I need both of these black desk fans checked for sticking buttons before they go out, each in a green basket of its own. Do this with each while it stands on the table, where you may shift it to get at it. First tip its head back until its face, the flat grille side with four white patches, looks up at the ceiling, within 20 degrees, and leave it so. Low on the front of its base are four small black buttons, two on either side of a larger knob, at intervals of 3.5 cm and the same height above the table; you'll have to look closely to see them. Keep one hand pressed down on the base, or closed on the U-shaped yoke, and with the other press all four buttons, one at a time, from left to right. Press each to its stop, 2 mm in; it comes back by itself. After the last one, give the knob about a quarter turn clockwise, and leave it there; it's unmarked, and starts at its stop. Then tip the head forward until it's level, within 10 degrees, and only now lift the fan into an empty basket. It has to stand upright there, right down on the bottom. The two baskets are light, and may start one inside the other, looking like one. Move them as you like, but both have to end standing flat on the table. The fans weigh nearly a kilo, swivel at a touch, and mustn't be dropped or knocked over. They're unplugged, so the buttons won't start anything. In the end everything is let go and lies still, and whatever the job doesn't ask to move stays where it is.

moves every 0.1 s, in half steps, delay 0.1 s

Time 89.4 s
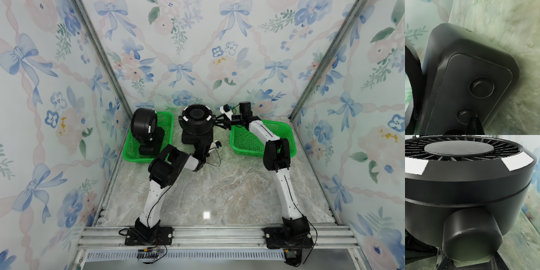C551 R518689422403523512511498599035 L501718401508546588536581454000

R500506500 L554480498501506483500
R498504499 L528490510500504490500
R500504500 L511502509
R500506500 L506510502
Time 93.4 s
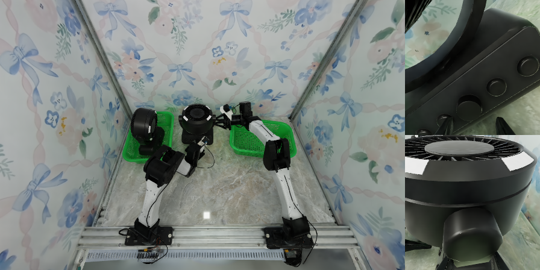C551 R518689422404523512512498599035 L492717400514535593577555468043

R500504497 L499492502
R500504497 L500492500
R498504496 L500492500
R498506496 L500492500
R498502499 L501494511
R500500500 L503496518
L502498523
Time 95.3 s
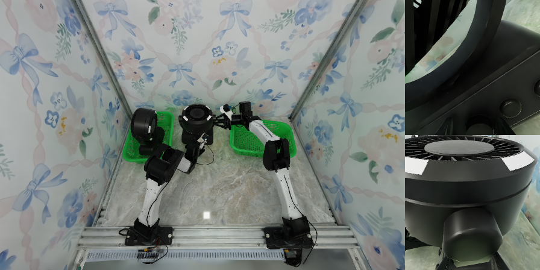C551 R518689422404524512511498599035 L493715404516532593578553468034

L493516505499496504476
L493516505497498503475
L495516506497498503475
L495516506499504520490
L496514505500512534490
L495514506500518547490
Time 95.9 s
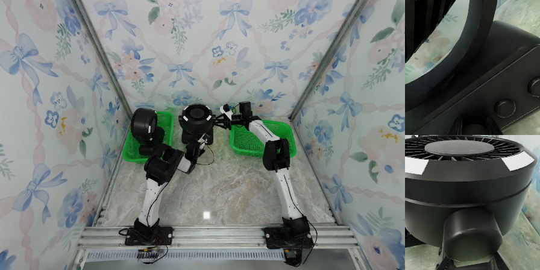C551 R518689422404524512511498599035 L494715404517533593576556467025

L493514505500522554490
L493514505500524557490
L492512506500524560490
L492512506499524561490
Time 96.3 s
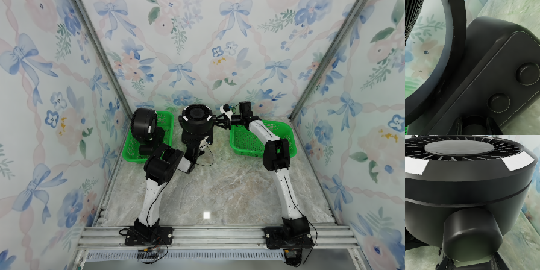C551 R518689422404524512511498599035 L494716404519534592558572462025

L492510506499524561490
L489510507499526561490
L489508507499526558490
L489508507499528558490
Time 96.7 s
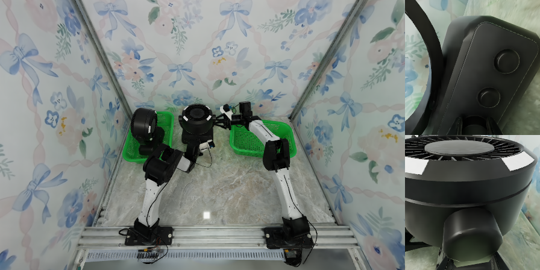C551 R518689422404524512511498599035 L494716404520538590531585457025

L488506508499526558490
L487504510500528557490
L487504510500528557490
L487502510498528556490
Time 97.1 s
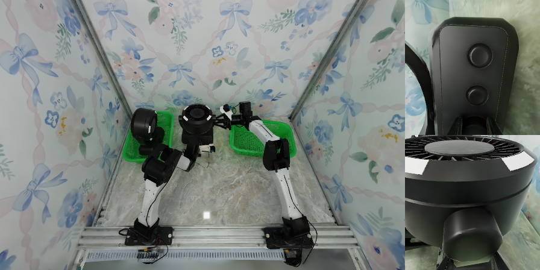C551 R518689422404524512512498599035 L494716404521542588500590457025

L487500510498526556490
L487500510498526556490
R498500496 L485498509498526556490
R498500496 L486496507500528554490
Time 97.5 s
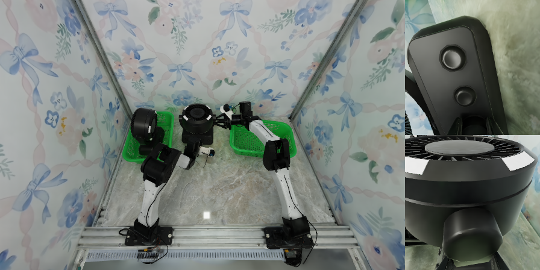C551 R519689422404524512512498599035 L494717404521547586470587460025

R498500496 L486494507498528553490
R498500496 L488494508498520537490
R498500496 L488492508497512523490
R497500495 L488492508498504512490
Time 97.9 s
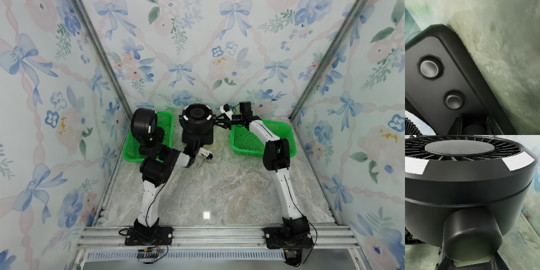C551 R519689423404524513512498599035 L493717404520552583446577465025

R498500496 L490490510
R498500496 L490490510
R497500495 L490490510
R498500496 L490490510
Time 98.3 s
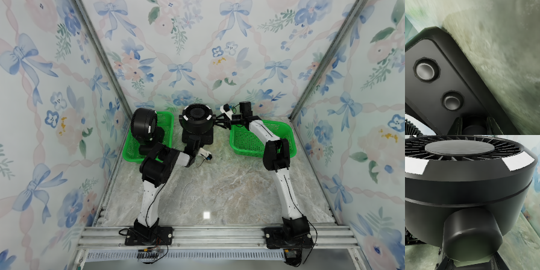C551 R519689423404524513512498599035 L493717404520553583442574466025

R497500495 L490490510
R498500496 L490490510
R497500495 L490490510
R498500496 L490490510
R498500496 L490490510
R497500495 L490490510
R498500496 L490490510500498497517
R498500496 L490490510500498497517
R498500496 L489482491500498497515
R498500496 L495480465
